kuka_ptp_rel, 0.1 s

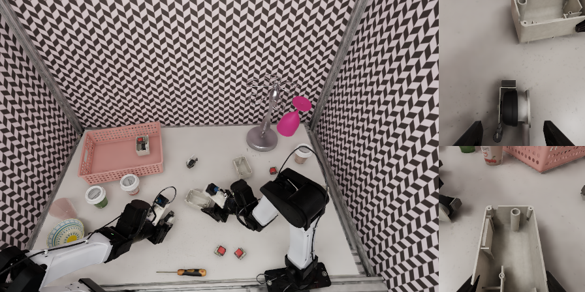R joints 31 105 23 52 -26 -15, 288 -50 30, 44 77 -45, 87 -49 1, 56. L joints -38 73 21 4 2 4, 235 112 39, 50 -45 -74, -67 -74 0, 55. Camera -147 -36 874, 64 -9 -76, -14 -99 0

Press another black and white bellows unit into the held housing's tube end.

R: GRIP(15.2)
L: GRIP(53.6)
